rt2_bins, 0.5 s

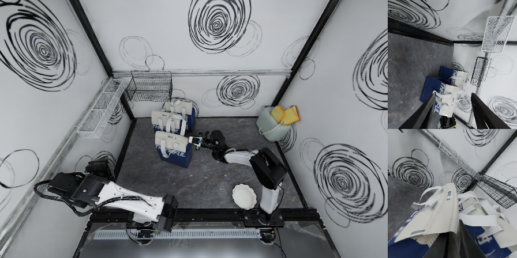R 363 102 239, 30 95 -1, 79 -24 57, 16. L 162 430 331, 84 18 -51, 49 11 86, 61. Camera -121 60 900, 64 0 -77, -1 -100 0

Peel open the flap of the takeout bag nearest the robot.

0 118 132 159 128 128 129 229 128 128 128 128 128 128 88
